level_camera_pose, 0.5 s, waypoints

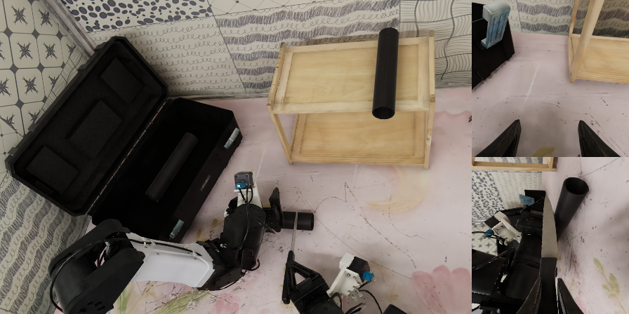R -133 785 271, -47 22 86, 10 98 -20, 18. L -195 816 460, 15 39 91, 99 -4 -14, 61. Camera 866, -25 79 56, 95 30 0
R467696318453522586510598480018 L451704365515539591599496486061

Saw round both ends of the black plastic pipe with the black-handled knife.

R467696322453522586510598481000 L452708367519542589598501479060
